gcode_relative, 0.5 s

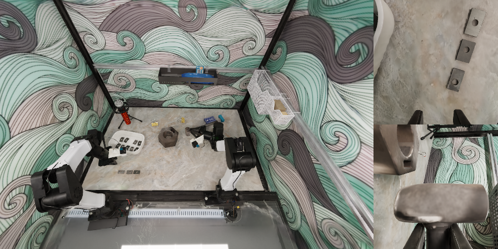R 384 -179 155, 55 82 -19, 15 12 98, 20. L 243 300 105, 5 -25 -97, -99 -15 -1, 31. Camera -146 -61 882, 62 -10 -77, -12 -99 3

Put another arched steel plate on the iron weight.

T1 G91 G1 X0.0 Y0.0 Z0.0 A0.0 B0.0 C0.0 S0.0
T2 G91 G1 X73.2 Y2.6 Z-2.0 A-0.2 B0.3 C16.3 S29.7
